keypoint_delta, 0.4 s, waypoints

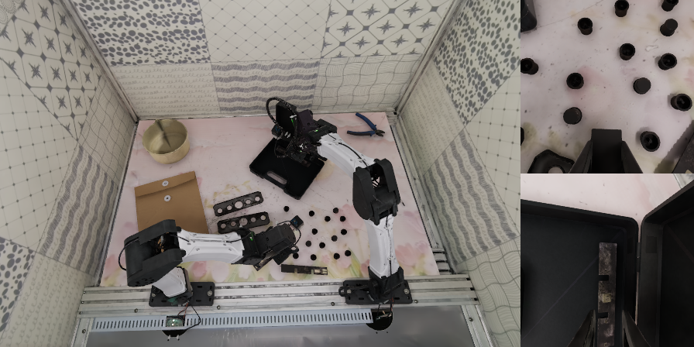R 103 892 632, -24 86 45, 53 -27 81, 25. L 63 927 285, 47 80 37, 62 0 -79, 24. Camera 977, -2 86 51, 100 2 0

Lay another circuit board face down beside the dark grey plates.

R502502501497501496502499503 L499500500493502508506502491
